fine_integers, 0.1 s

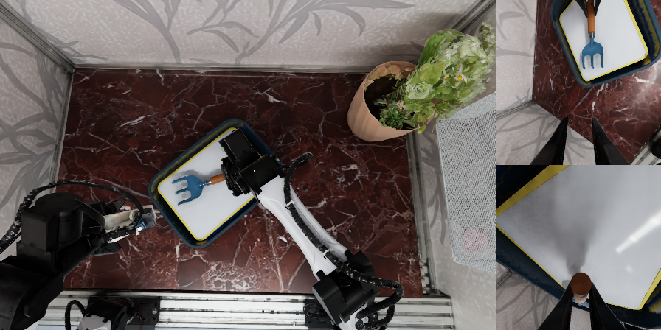R 376 15 81, 10 38 -92, -91 -34 -24, 20. L 270 231 246, 47 -13 -87, -87 -24 -43, 29. Camera 252 -37 828, 20 0 -98, 2 -100 0
37635,1533,8099,-22944,15264,1794,2043,26957,23056,24647,-22273,17989,-6805,2934

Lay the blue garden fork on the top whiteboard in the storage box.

37563,1457,6808,-22933,15225,1781,0,26958,23076,24637,-22277,17979,-6797,2930
